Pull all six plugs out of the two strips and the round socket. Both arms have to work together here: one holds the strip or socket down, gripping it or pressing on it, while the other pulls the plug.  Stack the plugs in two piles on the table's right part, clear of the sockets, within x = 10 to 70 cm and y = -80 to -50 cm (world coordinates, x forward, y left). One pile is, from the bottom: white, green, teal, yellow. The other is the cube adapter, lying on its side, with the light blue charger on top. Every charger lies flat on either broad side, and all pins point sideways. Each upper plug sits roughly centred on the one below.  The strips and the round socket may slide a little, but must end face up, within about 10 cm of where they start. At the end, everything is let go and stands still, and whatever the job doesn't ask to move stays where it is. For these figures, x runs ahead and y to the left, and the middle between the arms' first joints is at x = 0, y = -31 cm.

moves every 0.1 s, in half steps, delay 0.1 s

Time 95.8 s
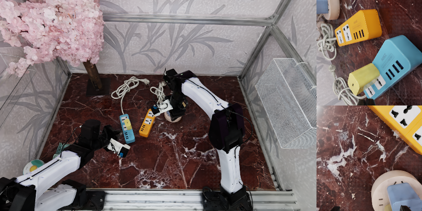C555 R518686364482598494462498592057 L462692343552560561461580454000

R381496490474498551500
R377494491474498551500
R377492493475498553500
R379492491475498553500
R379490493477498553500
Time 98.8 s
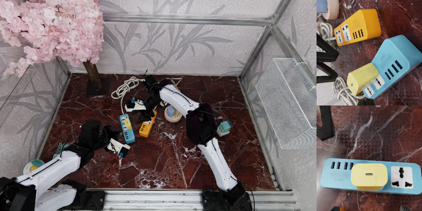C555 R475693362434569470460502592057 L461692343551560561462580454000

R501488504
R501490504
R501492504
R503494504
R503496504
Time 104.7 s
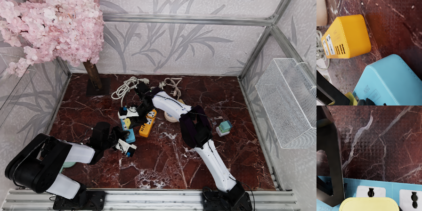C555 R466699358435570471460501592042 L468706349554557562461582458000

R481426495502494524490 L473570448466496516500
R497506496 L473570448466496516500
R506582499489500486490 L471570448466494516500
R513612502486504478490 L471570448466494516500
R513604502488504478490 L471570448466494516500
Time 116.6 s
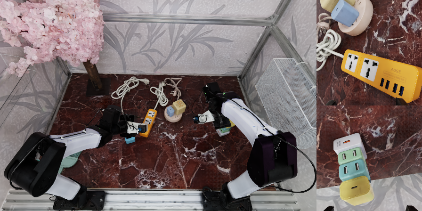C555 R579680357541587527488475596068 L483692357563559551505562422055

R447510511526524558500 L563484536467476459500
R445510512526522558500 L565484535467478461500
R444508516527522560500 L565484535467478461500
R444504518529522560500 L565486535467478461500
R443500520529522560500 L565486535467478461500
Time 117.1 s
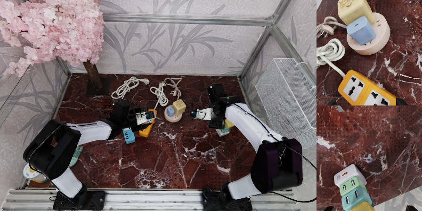C555 R573683358522592534508464593068 L493691363568555549527543414055

R441498522529522560500 L567488535467478461500
R439496525529522562500 L567488535467478461500
R442494526529522562500 L570492539469478461500
R442490526531522562500 L570496541469478461500
R440486529531522564500 L568514539474482468500
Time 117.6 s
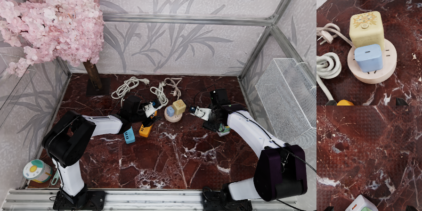C555 R565686359499590544535460584068 L506690372573549547547514413055

R440482531531520564500 L563526536481484475500
R439480533531520564500 L545520525489490484500
R439476533533520563500 L525506514496492490500
R439474533533518563500 L512490510501494494500
R439470533534518565500 L508484511505494495500
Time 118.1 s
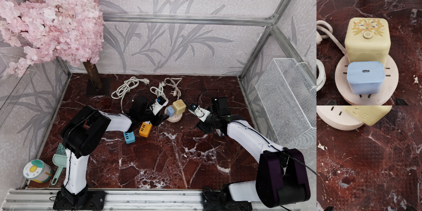C555 R558690361482582555559465573068 L515696376576547546553498415055

R437464537534518565500 L508486509506496497500
R435460536536516565500 L508488509506496499500
R435460536536516565500 L507490507
R437462535534516565500 L505494503
R437466537532516566500
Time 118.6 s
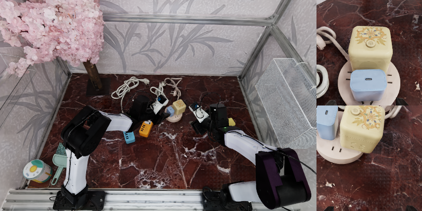C555 R551691364468566568578478558068 L516694377576544548554499416055

R439466537531514564500
R451460531529508552500
R459456532527504540500
R465454532526502530500
R466462528521498525500
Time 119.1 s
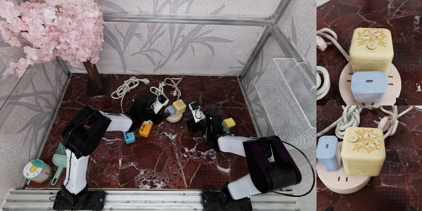C555 R544693369462551577588494548068 L516694377575544549555500416055

R470470524516498520500
R472470523515498518500
R472468525517498517500
R472466527519498515500
R476466524517498515500
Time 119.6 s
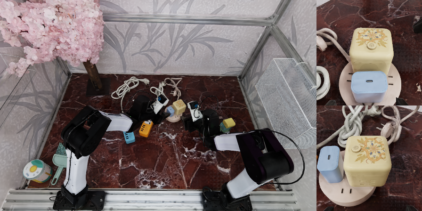C555 R541695371459548578588499547068 L516694377575544549555500416055

R479460522517498513500
R483460517516498511500
R484462515516496509500
R484464513516496507500
R484466511514496508500
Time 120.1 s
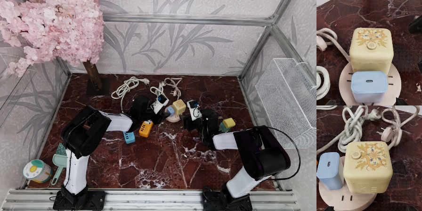C555 R540694373459545579589500546068 L516694377575544549555500416055

R486470511513496506500
R491478508509498505500
R495486505507498503500
R496494501
hold
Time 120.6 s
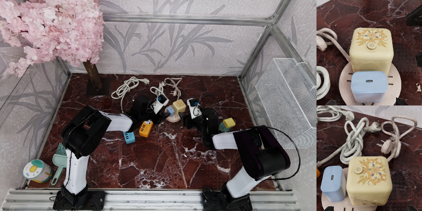C555 R539690375457539582589500546068 L516694377575544549555500416055

R497504496
R497504496
R499504496
R500504498
R502504498
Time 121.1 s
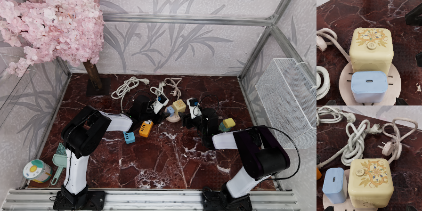C555 R538689375457538581588500547068 L516694377575544549555500416055

R502504498
R502504498
R502504498
R498510514 L511512506
R495518531498498500500 L522520512500498500500
R485520543 L532528519
R481512544502496502500 L537524524
R480500538506496501500 L533510527503494495500
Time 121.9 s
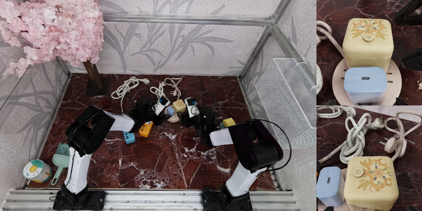C555 R537694377456541580588501548068 L517698377575546547554498416055

R486492527506498501500 L523494526505494495500
R488494522 L519490525507494495500
R489496520 L516492524507494495500
R489500520 L518498523507494495500
R491500520 L518502521506496497500
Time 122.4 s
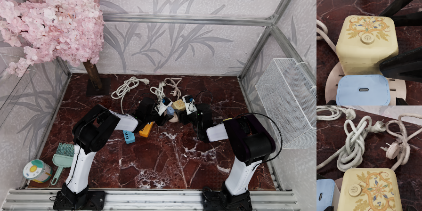C555 R534695383455541579587501549068 L521702379575546548555498416055

R489498520 L518500521506496497500
R490496522 L518496521506496497500
R493496519 L516494520505496495500
R496496513 L513492518505496495500
R497496509 L511490516506496497500
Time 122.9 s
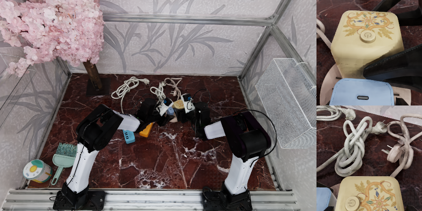C555 R533696386454540579587501550068 L522704380574547548555498416055

R497494507 L509488515506496497500
R499494506 L509486515506496497500
R499494506 L509488515506496497500
R499496504 L508490513506498497500
L506494509
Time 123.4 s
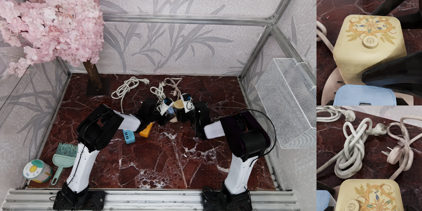C555 R533696386454540580587501550068 L523703381574545549556499417055

hold
hold
hold
hold
R500500500500500500476 L497518496498500500500
R500500500500500500476 L495538493494498503500
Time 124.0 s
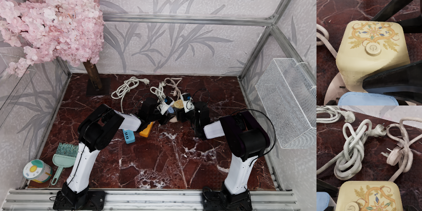C555 R532696386455539580587500549063 L523703382574544550556499417055

R500500500500500500487 L485564484488498510500
R502500500500500500487 L477584475482498515500
R502500500500500500487 L468604467477498520500
L468602465475498521500
L467602463475498521500
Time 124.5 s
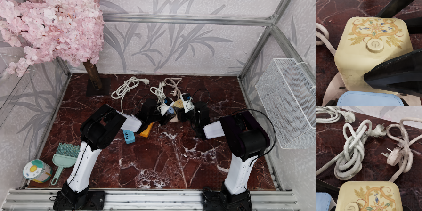C555 R532696386455539580587500549058 L524705383575542551557500418055

L467602461474498523500
L467602461474498523500
L467602461472498523500
L467602461472498523500
R499470506507500503490 L467598463474498523500
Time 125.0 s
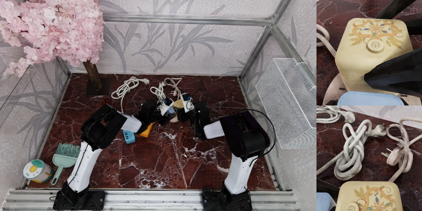C555 R532696386455539580587500549058 L524705383575540552557500418055

R496440513513498506490 L467596463472500523500
R496442513513498504490 L469596463472500525500
R493414517519498507490 L469596463470500526500
R488384524528498509490 L469596463470500526500
R488384524528498509490 L469596463470500526500
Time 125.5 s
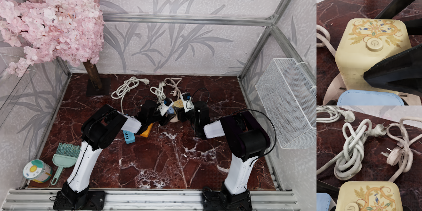C555 R532696387455540580587500549058 L524705383576539553557500418055

R490388524530498509490 L470596465470500526500
R490388522530498511490 L470596465470500526500
R490388522532498511490 L470596465470500526500
R490388522532498511490 L470596465470500526500
R492388522532498511490 L470596465470500526500
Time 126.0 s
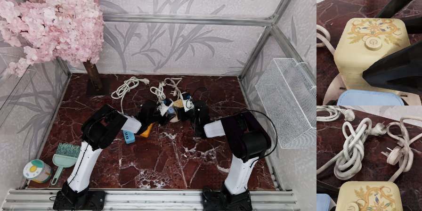C555 R532695387455542579587501549058 L524705383576539553557500418055

R490390522530498511490 L470596465472500525500
R490394524531498513490 L468596465472500527500
R488400524531498513490 L466598465473500529500
R491432518524498510490 L468596465470500527500
R501530496 L470596465470500526500
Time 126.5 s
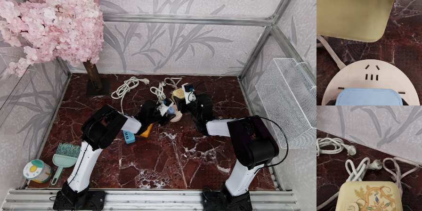C555 R530672392452519585587496550058 L524705383576539553557500418055

R507616483468502489490 L470596465470500526500
R509632482461502486490 L470596465470500526500
R509612484465502488490 L470596465470500526500
R506572489476502492490 L470596465470500526500
R505532495487502496490 L474572470474500523500
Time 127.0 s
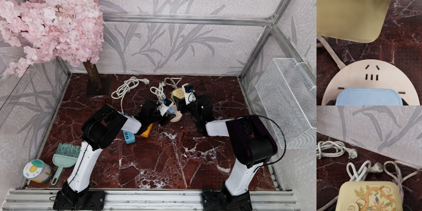C555 R530678390451524584586497551058 L524705383576539553557500418055

R504510499 L479554475479502520500
R502502502 L484540478481502518500
L484538478481502518500
R502496502 L487528482482502515500
R501494504 L489518486484502513500
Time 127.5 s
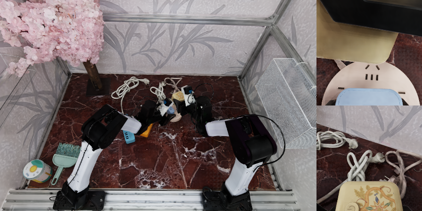C555 R531682389452528583586498551058 L524705383576539553557500418055

R501494504 L491512485486502513500
R500494502 L492506487488502512500
R500494502 L494500489490502510500
R500494502 L496494490490502510500
R500494502 L497488492491502508500
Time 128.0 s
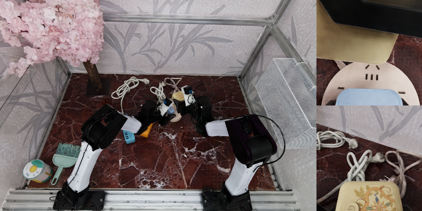C555 R531682389452528583586499551058 L524705383575539552557500418055

R500494502 L499484494493504507500
R500494502 L499482494495502505500
R498494502 L499482494495502505500
R498494502 L497482494495502505500
R500494502 L497484494495502505500
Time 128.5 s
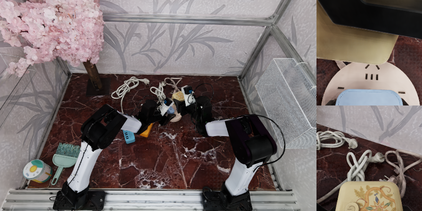C555 R531682389452528583586499550058 L524705383575540552557500418055

R500494502 L497482494495502505500
R498494502 L499482494495502505500
R498494502 L499484494494502503500
R498494502 L500486498
R500494502 L502486500
R500494502 L502488502
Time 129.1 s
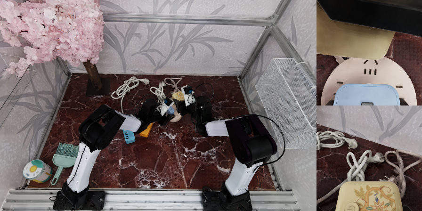C555 R531682390452528583586499550058 L523705382574545550557499418055

R500496502 L505488503
R498496500 L505488503
L505488503
L505488503
L505488503
L505488503
L505488503
L505488503
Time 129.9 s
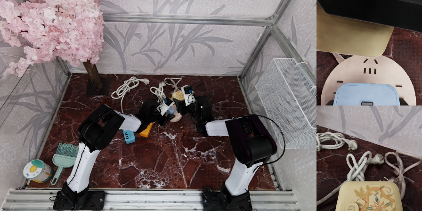C555 R531681390452528583586498550058 L523705382573546550557499418055

R514500502496496489490 L503488504504502497474
R529500503494492479490 L503488504504502497474
R541500501488486466490 L503490504504502497485
R548498496485482458490 L505490503504502497487
R543504489482476452490 L507490503504490497487
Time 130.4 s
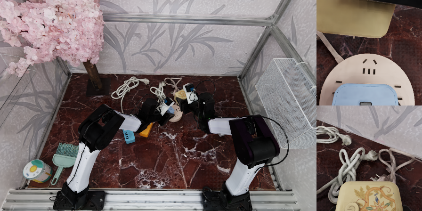C555 R536680392454533582586492551058 L523705381574546550557498418042

R537516481477472449490 L506490501504480497487
R538534475473470448490 L505490503504466497490
R542542470469470449490 L504490501506458497490
R543542468469470449490 L498490502506452497490
R543540466469470451490 L495490505504450497490
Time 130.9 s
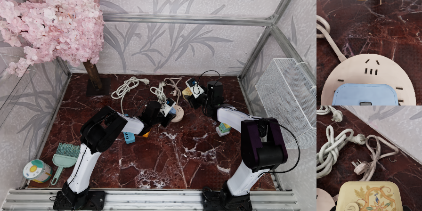C555 R545678395458552575575473561058 L525705381567546558566498425042

R543544466467468451490 L491490506504448497490
R544554464465470451490 L489490506504446497490
R549564465461470452490 L487490508504444497490
R552574461459472450490 L484490511504444497490
R554576460457472451490 L482490515504442497490
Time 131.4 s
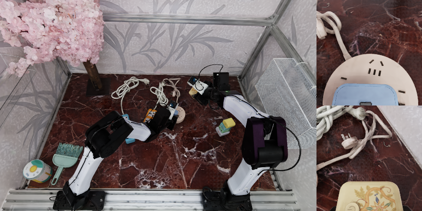C555 R554678396466569564555460573058 L527704379551546573583498444042

R556572458457472451490 L481490518504440499490
R556566458459472450490 L479492520506438499490
R555564456457472451490 L477496520508438499490
R557564456457474451490 L471500521508436499490
R557562456455474451490 L467500520508434501490
